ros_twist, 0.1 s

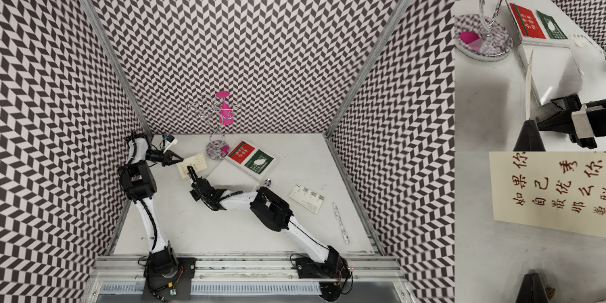R 370 246 13, 65 54 -53, 65 -76 4, 0. L 447 307 132, 15 -87 -47, -78 -40 49, 1. Camera -108 61 881, 63 1 -78, 0 -100 -1

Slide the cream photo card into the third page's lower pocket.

right_twist: {linear: {x: -0.007, y: -0.005, z: -0.017}, angular: {x: -0.04, y: 0.02, z: 0.00}}
right_gripper: {position: 0.000}
left_twist: {linear: {x: -0.004, y: -0.001, z: -0.005}, angular: {x: 0.00, y: 0.00, z: 0.00}}
left_gripper: {position: 0.000}
